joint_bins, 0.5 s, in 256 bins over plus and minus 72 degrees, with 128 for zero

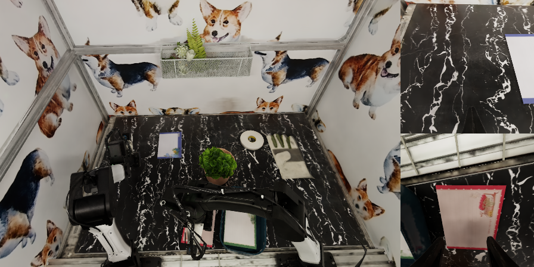R joints 70 121 100 -72 1 -98, 126 70 82, -2 -5 -100, 17 98 -6, 54. L joints 10 103 49 12 8 6, 450 368 62, 75 0 -66, 1 -100 1, 0. Camera -121 66 894, 64 -1 -77, -2 -100 -1

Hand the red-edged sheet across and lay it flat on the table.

129 132 109 151 128 128 148 128 128 128 128 128 128 0
